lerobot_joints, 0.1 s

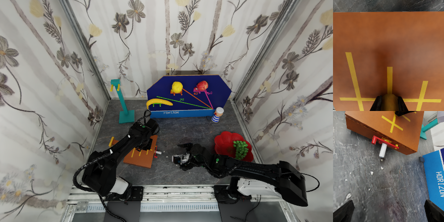R joints 61 68 33 -3 6 -44, 182 -7 132, 46 64 -62, 81 -2 58, 94. L joints -28 83 61 -66 -13 -19, 239 222 116, 15 19 -97, -16 -96 -22, 22. Camera -119 86 912, 63 -2 -78, -1 -100 1
{"right_j1.pos": 60.9, "right_j2.pos": 68.2, "right_j3.pos": 33.4, "right_j4.pos": -2.5, "right_j5.pos": 5.8, "right_j6.pos": -44.2, "right_grip.pos": 100, "left_j1.pos": -28.1, "left_j2.pos": 83.4, "left_j3.pos": 61.4, "left_j4.pos": -65.7, "left_j5.pos": -12.8, "left_j6.pos": -19.1, "left_grip.pos": 23}

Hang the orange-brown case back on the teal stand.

{"right_j1.pos": 60.3, "right_j2.pos": 67.7, "right_j3.pos": 33.5, "right_j4.pos": -3.6, "right_j5.pos": 4.2, "right_j6.pos": -45.1, "right_grip.pos": 100, "left_j1.pos": -28.3, "left_j2.pos": 78.8, "left_j3.pos": 61.2, "left_j4.pos": -62.0, "left_j5.pos": -25.6, "left_j6.pos": -8.5, "left_grip.pos": 0}
